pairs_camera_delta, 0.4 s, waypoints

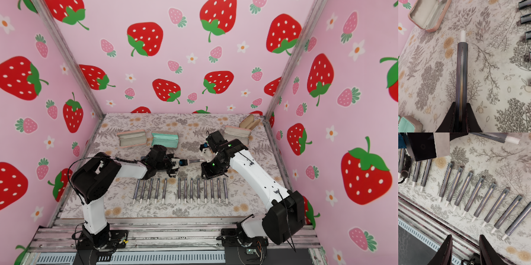R 32 190 785, -37 56 74, 85 -12 52, 34. L -89 163 966, 71 3 70, 9 98 -14, 13. Camera 893, 3 -65 -76

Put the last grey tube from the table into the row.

R: position x=-39 y=-18 z=+24 rotation rx=-3.5 ry=-13.8 rz=-8.5 grip=+1 | L: position x=-11 y=-26 z=-45 rotation rx=+14.9 ry=+11.8 rz=+8.9 grip=-13
